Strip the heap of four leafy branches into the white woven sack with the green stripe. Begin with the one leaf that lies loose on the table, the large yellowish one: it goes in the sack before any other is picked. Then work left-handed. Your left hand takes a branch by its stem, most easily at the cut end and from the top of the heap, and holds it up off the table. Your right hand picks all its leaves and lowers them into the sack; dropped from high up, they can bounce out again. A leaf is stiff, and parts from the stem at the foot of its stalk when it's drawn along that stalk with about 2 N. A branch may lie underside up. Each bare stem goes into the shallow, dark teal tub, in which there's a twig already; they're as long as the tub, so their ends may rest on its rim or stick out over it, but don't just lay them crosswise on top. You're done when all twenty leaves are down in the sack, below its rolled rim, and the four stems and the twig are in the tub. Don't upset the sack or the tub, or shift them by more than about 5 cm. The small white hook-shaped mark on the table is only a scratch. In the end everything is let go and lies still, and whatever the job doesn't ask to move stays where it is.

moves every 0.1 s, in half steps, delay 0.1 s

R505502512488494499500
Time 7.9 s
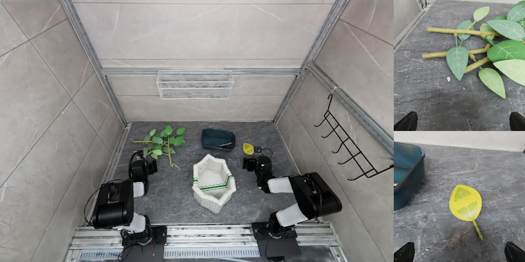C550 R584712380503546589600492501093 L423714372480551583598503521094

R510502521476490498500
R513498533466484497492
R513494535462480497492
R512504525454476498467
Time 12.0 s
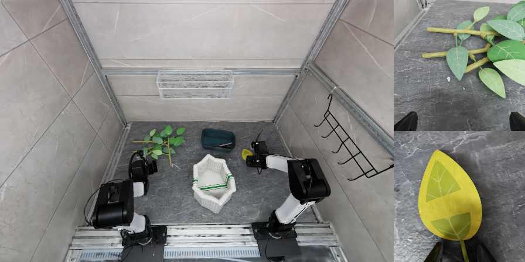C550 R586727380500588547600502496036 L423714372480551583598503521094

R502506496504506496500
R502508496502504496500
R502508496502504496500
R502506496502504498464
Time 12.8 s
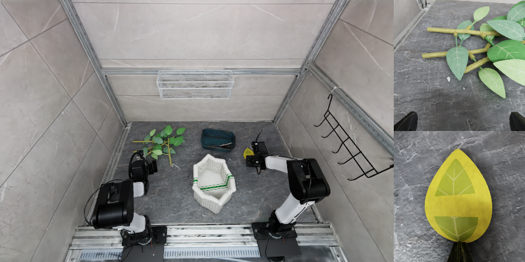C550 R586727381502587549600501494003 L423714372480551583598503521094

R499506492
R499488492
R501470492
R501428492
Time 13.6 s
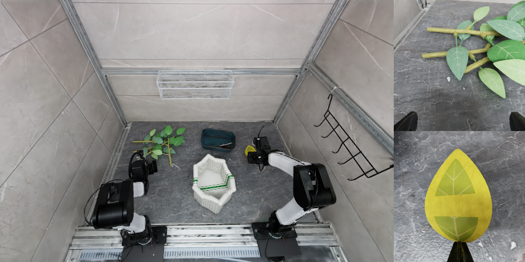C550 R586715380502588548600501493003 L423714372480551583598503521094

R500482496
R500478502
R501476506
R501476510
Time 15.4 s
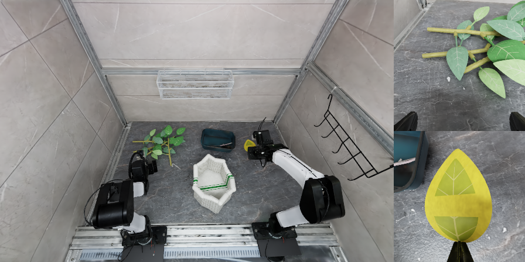C550 R579699376499587550600501500003 L423714372480552583598503521094

R470474452490500505498
R465472449490500505498
R463474449490500505498
R461466449492500505498
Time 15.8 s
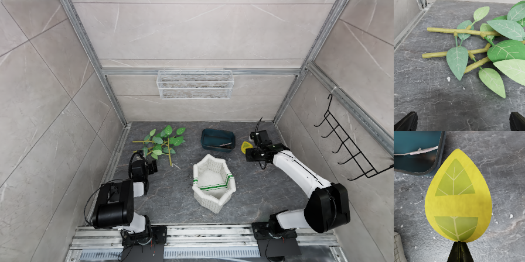C550 R573693369495588547600503505003 L423714372480552583598503521094

R465468449492502505498
R463470443492500505498
R461470441492500503498
R460470439492502503498
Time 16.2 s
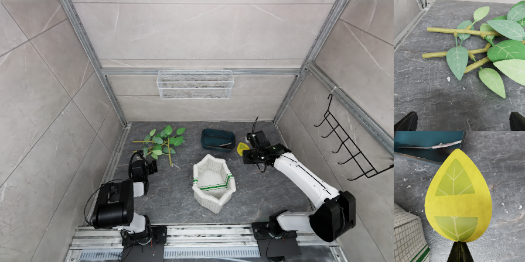C550 R564685361491588546599505510003 L423714372480552583598503521094

R458470437490502503498
R458470433490502503498
R478484454490506501498
R476486454490506499498
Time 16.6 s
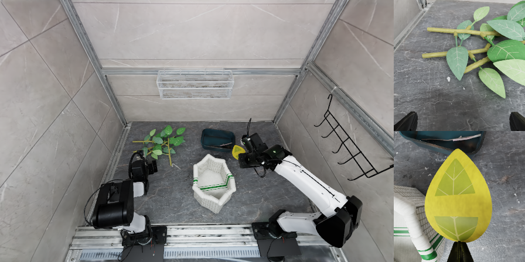C550 R555679352486589544598508516003 L423714372480552583598503521094

R471488448490506499498
R459482439490502499498
R472490454490504499498
R474496458490508497498
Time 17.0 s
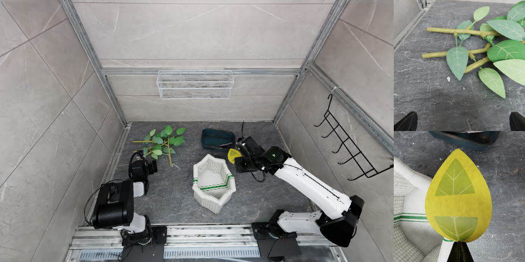C550 R548674343483589541598509519003 L423714372480552583598503521094

R466500453488506495498
R455502448488504495498
R453508450486504495498
R460516459485508493498
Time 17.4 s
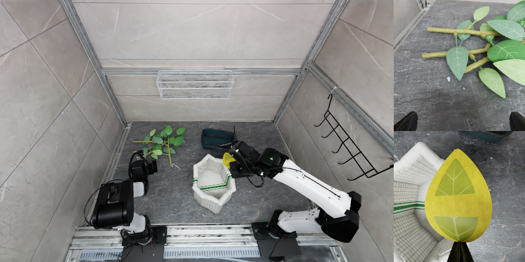C550 R540672335482591538597511522003 L423714372480552583598503521094

R459526465485508491498 L504498502498500498500
R457534470483508489498 L508498501496500498500
R458544476483508487498 L523494506486500495500
R458552482483508487498 L535484513479500494500
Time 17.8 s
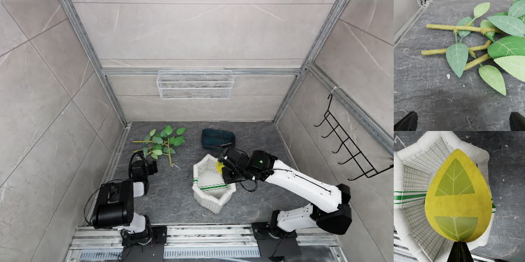C550 R533674330483593533597510522003 L424716371481554582598503521094

R459564488481506488498 L546474518475500490500
R459572494479506488498 L547482510469498489500
R460582502477508488498 L550496496459494488500
R459588508477508490498 L553502487453494488500
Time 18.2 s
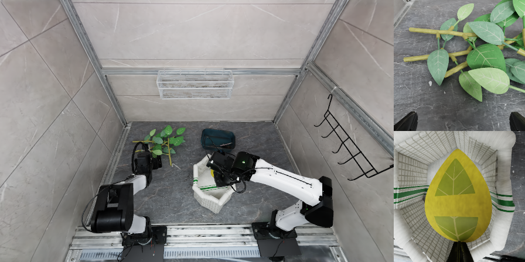C550 R527682329491596525598504520003 L432710376486562577598501517094

R470568507483506493498 L535504483461492491500
R477570510483506493498 L534508479459492492483
R483578516481508490498 L538514475451492492483
R491582517479510488498 L546510480451494492479
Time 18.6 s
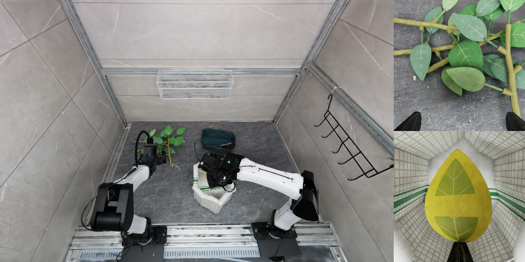C550 R521692330494598518598502519003 L441708378490576564598498518077

R497576514481508488498 L547502482455494494488
R503546506487506493498 L540506474455492494481
R506530499492504495498 L542510472451492494486
R508524497492504495536 L542510476453492496479
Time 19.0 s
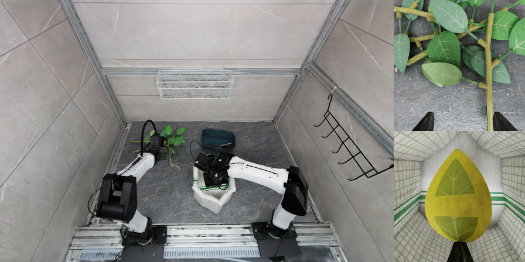C550 R520698332497599514599501517003 L449705380493586551598497518053

R510522497491504493536 L542510478453492496486
R510504503500492498524 L536514475457492496490
R511484509508480503500 L530516473459494496500
R515462509517468509500 L521516470466494497500
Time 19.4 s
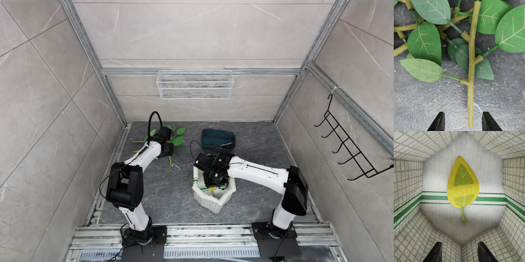C550 R520698333496599514598501519037 L455704382494592538598498520037

R523444506523462512500 L518514472470496499500
R532442501525460510500 L514512473476496500500
R534448499527458508500 L512510477480496500500
R534456497529458506500 L508508477484498499500
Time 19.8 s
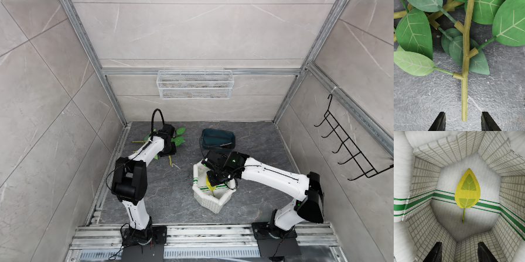C550 R522685332481595525592508539037 L458706381495596529598499522037

R532458497529456507500 L504506480486498499500
R528460498529458507500 L502506482488498501500
R522464500527462508500 L503506484490498501500
R514476503522470504500 L503506484490498501500
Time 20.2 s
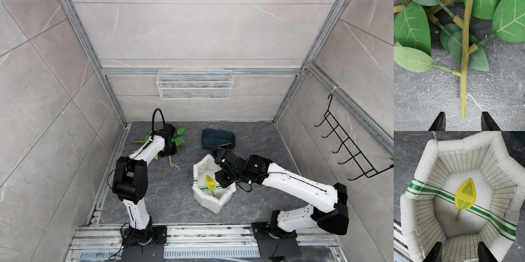C550 R527675330467588534580507559037 L459706380495596526597499523037

R510486505518474502500 L501506486492500501500
R507492505514480503500 L501504490
R506496503510482503500 L500502496
R502496502508484503500 L500500498
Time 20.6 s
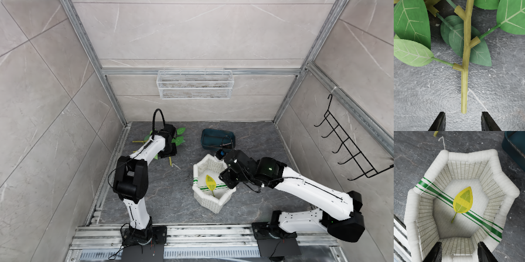C550 R529670330461584538573503568037 L459706378494597523597500523037

R500498502506486503500
R500502502506488503500
R500504502506488503500
R500502500504490504500
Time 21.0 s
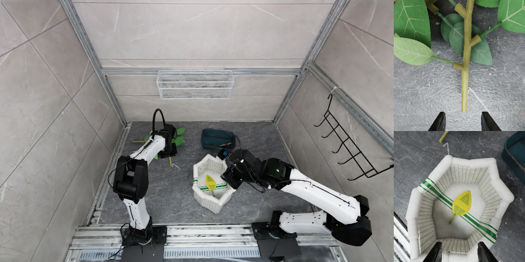C550 R530668329457581539569501572037 L459706378494597523597500523037

R496506502502492504500
R492510505
R493514507
R493516507
